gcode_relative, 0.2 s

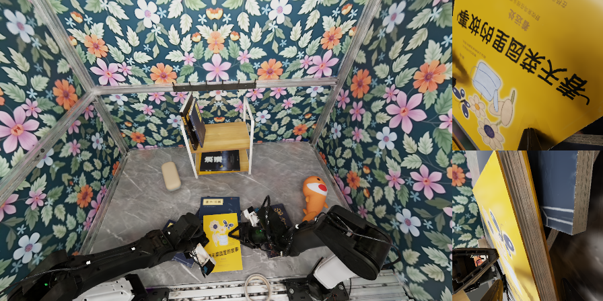R 184 -38 36, 16 84 -51, -9 -50 -86, 49. L 173 75 46, 30 -50 -81, -41 70 -58, 0. Camera -99 0 821, 70 -3 -71, -6 -100 -2

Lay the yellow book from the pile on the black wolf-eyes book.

T1 G91 G1 X-1.6 Y5.5 Z-0.6 A0.6 B0.2 C0.8 S49.9
T2 G91 G1 X0.5 Y0.0 Z-0.1
